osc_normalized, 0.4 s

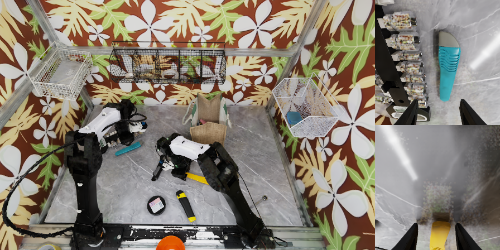R 268 -48 16, -10 -27 -96, 96 -27 -2, 45. L 427 263 74, 5 12 -99, -87 -49 -10, 50. Camera -120 -56 886, 63 0 -78, 1 -100 0

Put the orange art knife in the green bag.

[-0.006, 0.003, -0.001, 0.000, 0.005, 0.001, 0.09, 0.000, 0.000, 0.000, 0.000, 0.000, 0.000, -0.11]
